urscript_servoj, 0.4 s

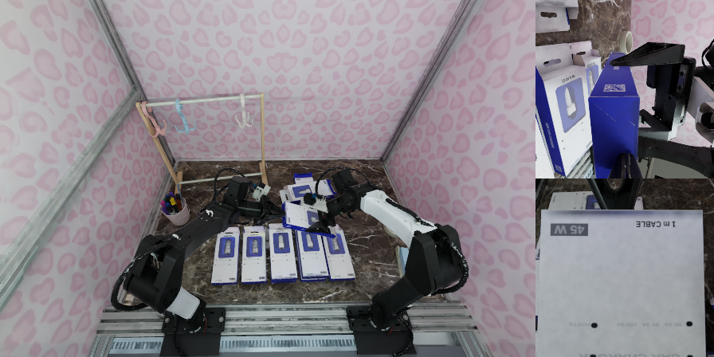R joints 18 93 70 -49 -45 -63, 289 -88 160, 0 74 -67, 100 -1 -2, 89. L joints -26 88 56 -6 54 -58, 287 14 202, 6 -93 -35, 2 -35 93, 0. Camera -119 65 876, 64 -1 -77, -1 -100 0
servoj([0.3134, 1.6195, 1.2265, -0.8531, -0.7813, -1.1023]) # right
rq_move(24) # right
servoj([-0.4598, 1.5298, 0.9842, -0.1083, 0.9466, -1.0125]) # left
rq_move(255) # left

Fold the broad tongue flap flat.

servoj([0.3156, 1.6127, 1.2217, -0.8473, -0.7856, -1.1079]) # right
rq_move(28) # right
servoj([-0.4659, 1.5348, 0.9761, -0.1117, 0.9580, -1.0072]) # left
